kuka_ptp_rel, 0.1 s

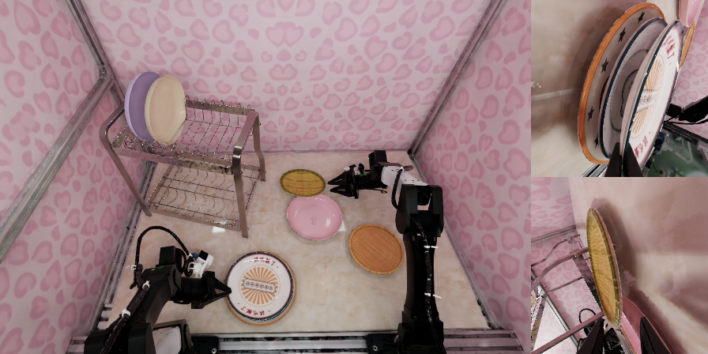R joints -4 147 115 -42 -64 35, 531 -186 47, 17 89 -43, -37 -34 -86, 30. L joints 8 62 20 -46 53 -6, 142 186 62, 13 -79 -60, 17 -58 80, 5. Camera -116 64 895, 64 0 -77, -1 -100 -1

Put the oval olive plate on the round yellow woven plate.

R: PTP_REL {A1 0.47, A2 0.03, A3 -0.25, A4 1.44, A5 0.17, A6 1.10}
R: GRIP(31.2)
L: PTP_REL {A1 0.14, A2 0.67, A3 -0.41, A4 1.00, A5 0.04, A6 0.23}
L: GRIP(0.0)
